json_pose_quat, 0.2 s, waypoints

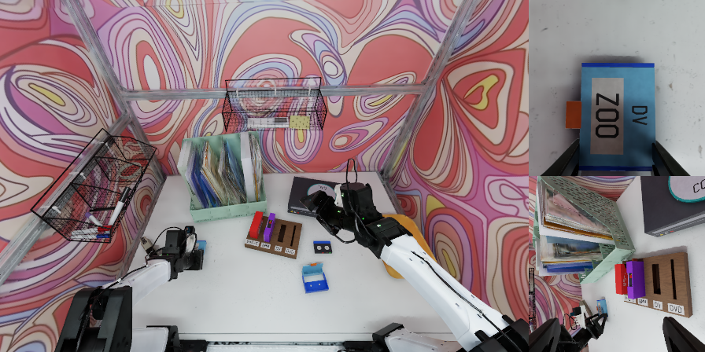R 339 -124 254, 64 53 -56, -19 -59 -78, 86. L 290 301 19, 49 -2 -87, -3 -100 0, 55. Camera -89 3 843, 70 3 -71, 1 -100 -3
{"right": {"position": [0.339, -0.124, 0.254], "rotation": [0.386, -0.849, 0.238, -0.270], "gripper": 0.086}, "left": {"position": [0.290, 0.301, 0.019], "rotation": [0.005, 0.967, -0.013, 0.253], "gripper": 0.055}}

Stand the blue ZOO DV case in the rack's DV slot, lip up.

{"right": {"rotation": [0.387, -0.849, 0.237, -0.270], "gripper": 0.046}, "left": {"position": [0.290, 0.299, 0.035], "rotation": [0.006, 0.967, -0.018, 0.253], "gripper": 0.015}}
